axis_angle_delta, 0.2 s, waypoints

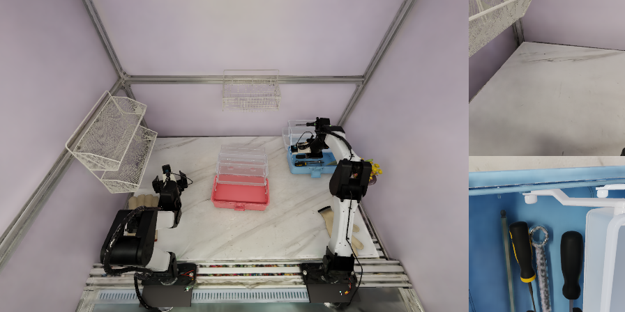R 529 -334 90, 29 7 -96, 96 1 29, 25. L 376 354 130, 90 35 -25, 33 -94 -11, 92. Camera -110 63 877, 63 -1 -78, -1 -100 1

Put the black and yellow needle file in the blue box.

right position: -1.0 1.2 6.1; rotation: 0.44 0.88 -0.17 0.6; gripper: 2.5
left position: 0.0 0.0 0.0
